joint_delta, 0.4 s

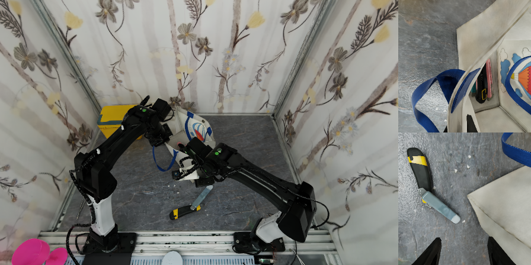R joints 50 85 79 -66 1 -52, 208 -54 198, 21 24 -95, 95 18 26, 55. L joints -28 113 113 -75 3 -57, 378 98 202, 22 -14 -97, 44 -87 23, 12. Camera -126 -51 892, 63 -1 -78, -1 -100 1

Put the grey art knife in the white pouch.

R541518425508552337501 L500500500500500500488
